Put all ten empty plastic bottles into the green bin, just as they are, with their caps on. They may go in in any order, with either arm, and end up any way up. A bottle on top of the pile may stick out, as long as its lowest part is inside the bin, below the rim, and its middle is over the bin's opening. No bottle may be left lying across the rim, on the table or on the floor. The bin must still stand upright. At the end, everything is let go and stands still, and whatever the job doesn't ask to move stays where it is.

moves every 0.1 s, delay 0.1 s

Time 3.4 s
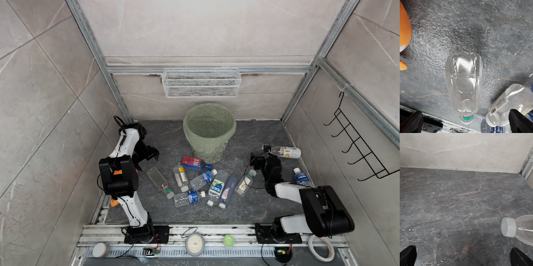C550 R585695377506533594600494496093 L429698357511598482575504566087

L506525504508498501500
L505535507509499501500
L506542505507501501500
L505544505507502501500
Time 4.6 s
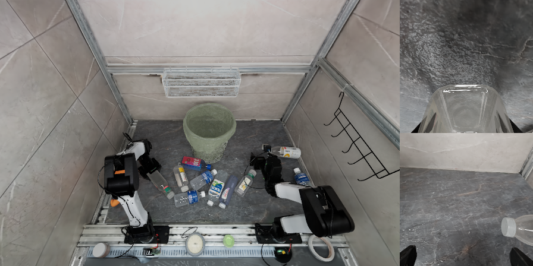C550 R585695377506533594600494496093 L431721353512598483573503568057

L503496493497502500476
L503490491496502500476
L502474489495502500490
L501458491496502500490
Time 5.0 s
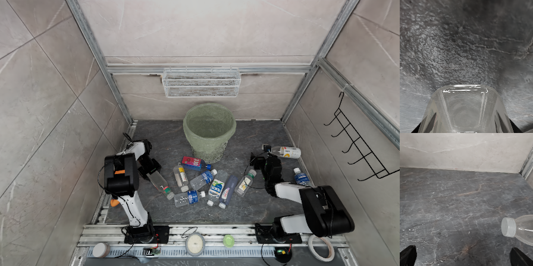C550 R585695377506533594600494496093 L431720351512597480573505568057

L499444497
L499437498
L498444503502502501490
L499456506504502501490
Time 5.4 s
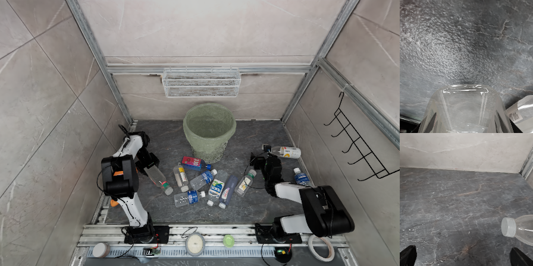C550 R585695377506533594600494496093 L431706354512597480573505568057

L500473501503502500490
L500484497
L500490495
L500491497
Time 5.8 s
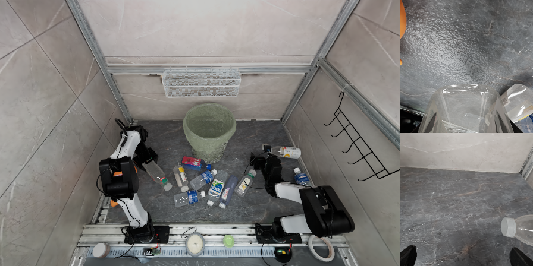C550 R585695377506533594600494496093 L430699355512598481573504568057

L500491499502502501490
L500491499502502501490
L500492500503502501490
L500494501
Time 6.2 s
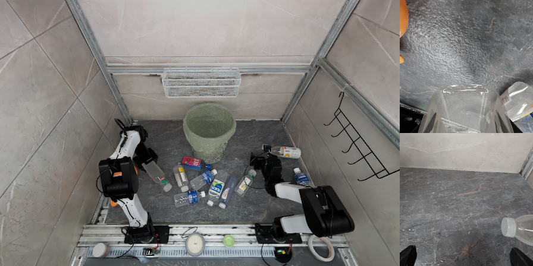C550 R585695377506533594600494496093 L430698354512598481574504568057

L500497501
hold
hold
hold
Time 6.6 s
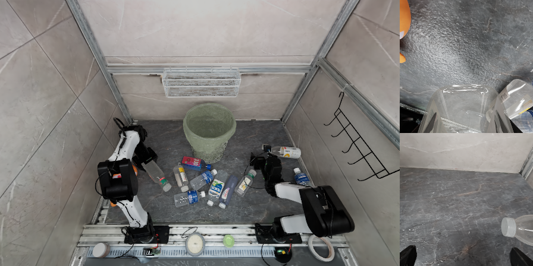C550 R585695377506533594600494496093 L430697354512598483574502567057

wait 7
R498507496494501503472 L506492503502495500490
R497515492489501507472 L513482506505491500490
R495517487483503511485 L525462511512488501490
R493513485480504514500 L535443515518486501490
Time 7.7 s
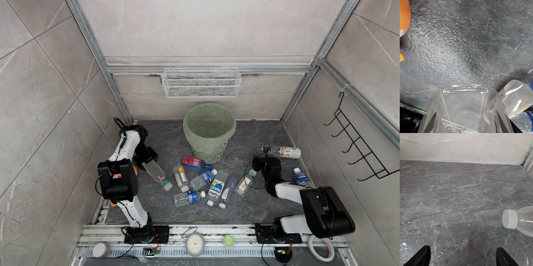C550 R585699375507540591600496495065 L432695355511598485572502569057

R490506484478506516500 L540427516524488501490
R488505482476506517500 L539423514526490500490
R489509477473508516500 L536423513528496499490
R490512473470509515500 L533423513529500500490
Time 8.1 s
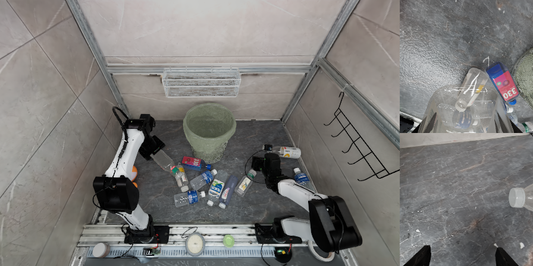C550 R583699372504557582599508489065 L445673361510599513568483571057

R490511469468511515500 L531421514532506501490
R490508466467512514500 L531417515534511502490
R490505463466514513500 L533414516536514501490
R491506460464515512500 L535411518539516500490
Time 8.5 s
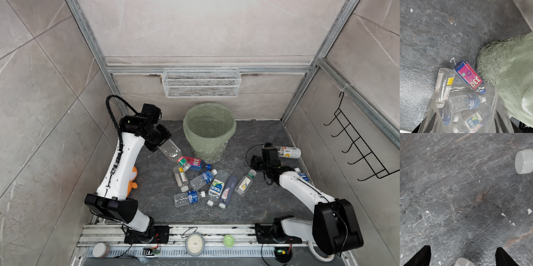C550 R580699367501577564596518477065 L457648364513590542575463555057

R491505457461518511500 L542411521541519497490
R492502455460519509500 L548410523543522495490
R491498455460521507500 L555410530546525496490
R491495455460521505500 L561409534548527496490
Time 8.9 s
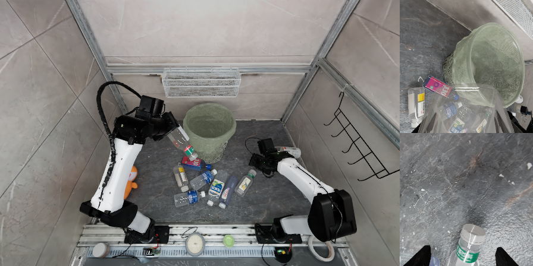C550 R577699360499593536588517456065 L470625368526569567582447523057

R493494460464520503500 L567419543551528502490
R494493465468518501500 L570429551554528507490
R497494474477513499500 L567451556553523516490
R498494482484508498500 L561468557553518522490
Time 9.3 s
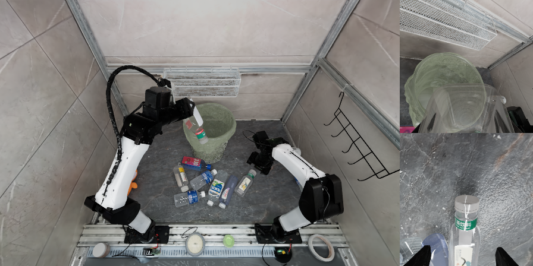C550 R574698354499600507578505438065 L488607378545539580584451477057

R500496489491504498500 L550483548547512524490
R500496494496501498500 L540489539542507523490
R500497496497500499500 L526488525531504515490
R500497496 L516488515521503508490
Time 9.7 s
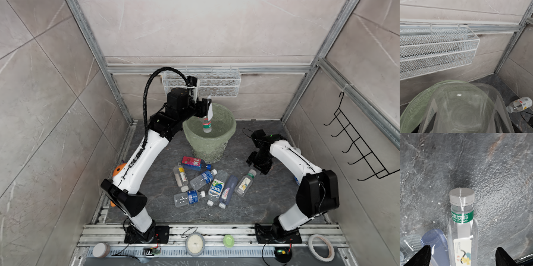C550 R574697353500600500575501434065 L503611392550524583586485452057

R500497496 L508484508515502502490
R500497496 L506485506511501499490
R501497496 L505486505509501498490
R501497496 L504486504507501497490
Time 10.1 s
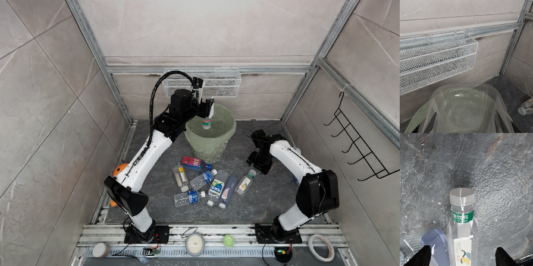C550 R574697352500600500575501434065 L505611393551520584586495449057

R500498496 L504487504507501497490
R500499496 L504487504507500497490
R500500497 L504489504506500497490
L504491503505500497490
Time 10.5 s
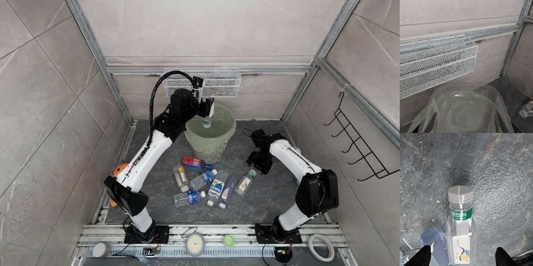C550 R574697352500600498576499434065 L505609394551517584586496449057

L503494502503500498490
L502498502
hold
hold
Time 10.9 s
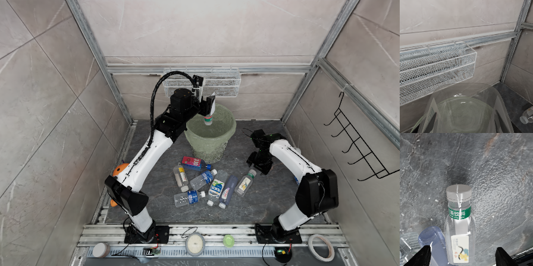C550 R574697351500600498575498434065 L506607394552513585586496448057

hold
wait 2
R496512510503498500500 L502518502494500504490
R491523519506497501500 L503535505488500508490
R491539519506497501500 L506562511480500513490
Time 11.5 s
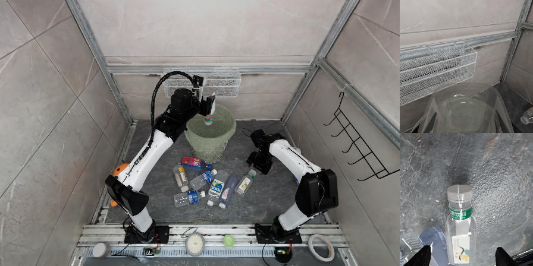C550 R573698352500600499576499435065 L507609395551514585586496449057

R494549514504498501500 L508581514474501517490
R499552507 L508591515471501518490
R500549504502499500500 L506593514471500518490
R501540502502500500500 L505591513472500517490
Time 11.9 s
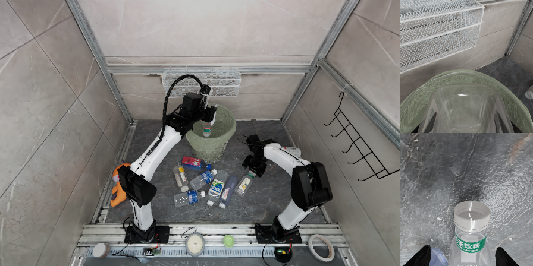C550 R571712355500600500577500436065 L511633401547541578586497449057

R501532500501500500500 L504587512474500516490
R502521499501500500500 L504584512476500515490
R502514497500499499500 L503583510477500514490
R502508495499499499460 L502575508480500512490
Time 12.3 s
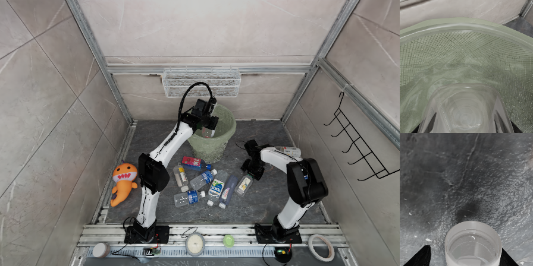C550 R571720355500600500577500436065 L515662408539566564586498450057

R503506494498499499460 L500568506482500510490
R504505491497499499465 L499553504486500508490
R504504490496499499468 L499540503489500506490
R505499487495500498468 L498524501492500504490
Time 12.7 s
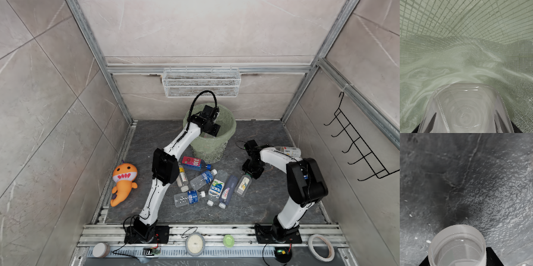C550 R571721355500600500577500436044 L517685411532579552586498450057

R506494484494500498468 L497514500495500502490
R506478483494500498490 L496505498497500501517
R506462485494499498490 L495501497498500501517
R504446491 L495500496497500501514
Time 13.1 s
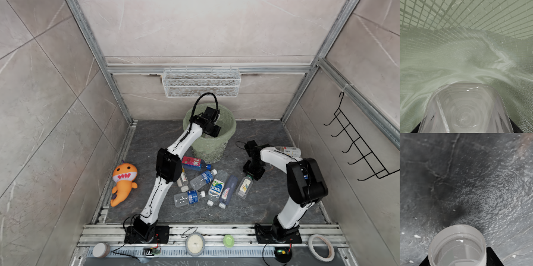C550 R572719352501600494577495436044 L518689413530581550587498450065

R503438493499499499490 L494499495497500501500
R502447496502500500490 L491493490497500502500
R502458499503500500490 L488486486498501503500
R502476497 L483467476499502503500
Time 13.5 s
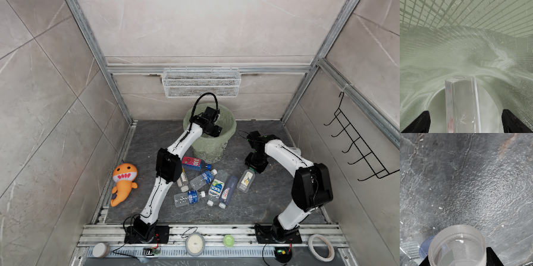C550 R571702354500600498577498436044 L518690413530581550586499450072

R503487496 L477445468502502503500
R503494494 L474420462506501500500
R503496495 L473408460509501498500
R502496497 L470413456509500497500
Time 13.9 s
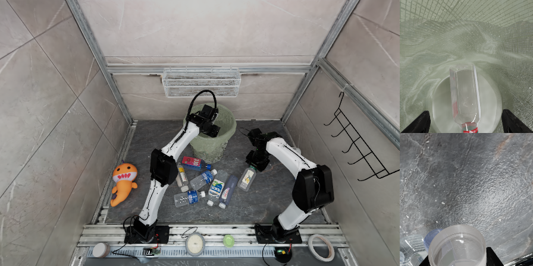C550 R571698354500600497577498436044 L513677406530580551586501448072

R502496497 L470427451506499497500
R502496498 L468445446503499498500
R502496498 L467455444501498497500
R502498498 L472468453500499498500
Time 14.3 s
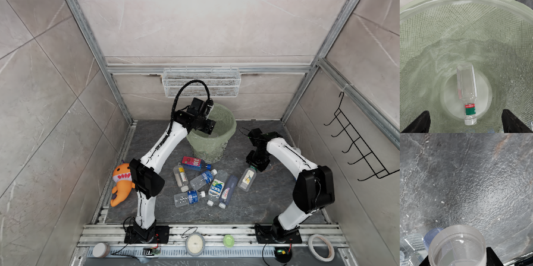C550 R572697354500600498577498436044 L505653393534573560586502449072

R501500499 L478475464
L487488479
L491500486496499500500
L493505488496499501500
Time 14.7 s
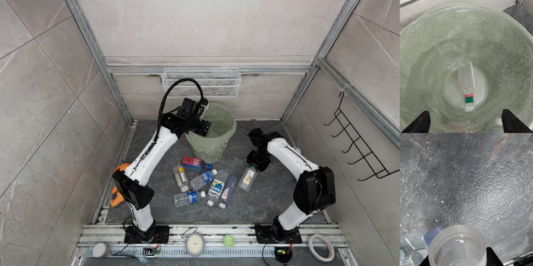C550 R572697354501600499577499436044 L500644385536569563586502449072

L493503489496499501500
L493498490
L494495490
L494494491
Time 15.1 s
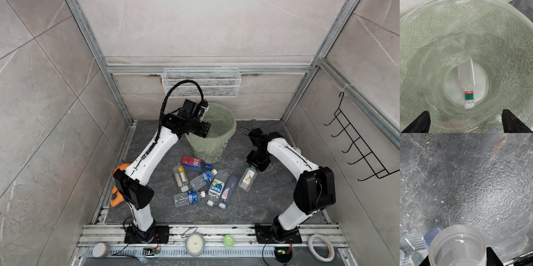C550 R572697354501600499577499436044 L500647384535571561586502449072

L495494493
L497496496
L499498499
hold
